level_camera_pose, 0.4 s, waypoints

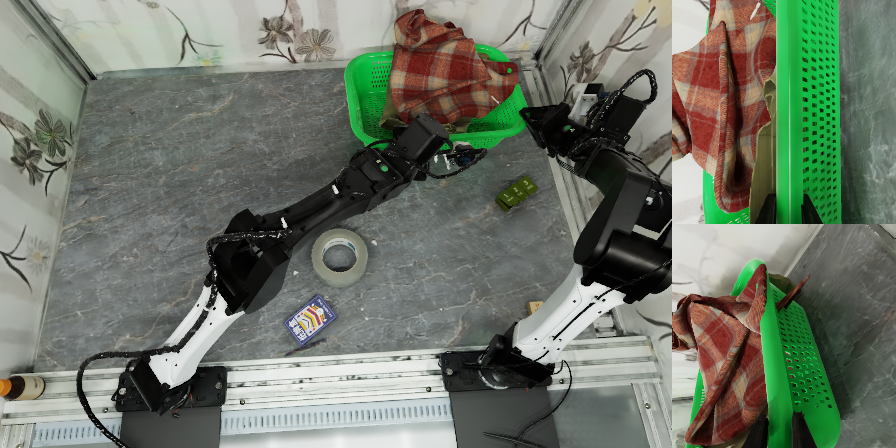R 400 749 533, -41 47 79, 55 81 -20, 16. L 166 745 469, 37 60 71, 6 75 -66, 16. Camera 865, -1 93 36, 100 1 0
R600687383459547579555581480016 L542686367537560571506575434016

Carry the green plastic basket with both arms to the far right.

R600692382459550577560578482000 L541691368534561572504575434000
